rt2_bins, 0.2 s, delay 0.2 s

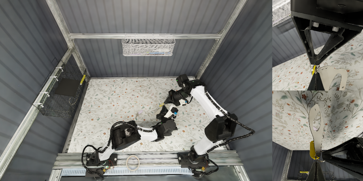R 318 -138 206, 4 58 -82, -100 6 0, 2. L 295 -124 182, 100 -7 -2, -7 -90 -42, 2. Camera -104 78 900, 61 -1 -79, -2 -100 0

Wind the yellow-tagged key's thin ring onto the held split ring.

0 127 129 128 129 128 129 254 128 128 128 128 128 128 255
